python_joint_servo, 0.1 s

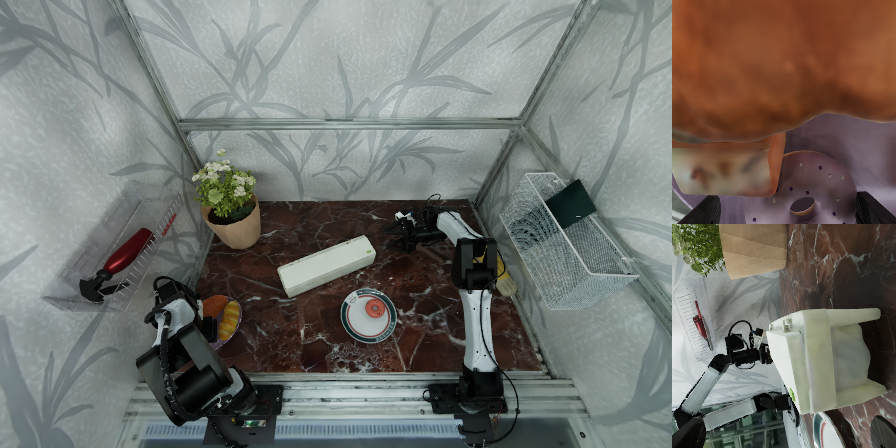R joints 1 147 123 -74 -79 -9, 472 -133 105, -4 98 -20, -1 -20 -98, 92. L joints 41 79 41 -46 -12 27, 149 472 36, -4 21 -98, 25 -94 -22, 75. Camera -108 53 898, 63 0 -77, -1 -100 0
right.servo_j([0.013, 2.569, 2.140, -1.299, -1.372, -0.149])
right.gripper.move(0.092)
left.servo_j([0.715, 1.376, 0.720, -0.798, -0.215, 0.465])
left.gripper.move(0.075)

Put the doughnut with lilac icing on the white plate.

right.gripper.move(0.094)
left.servo_j([0.718, 1.398, 0.693, -0.784, -0.213, 0.467])
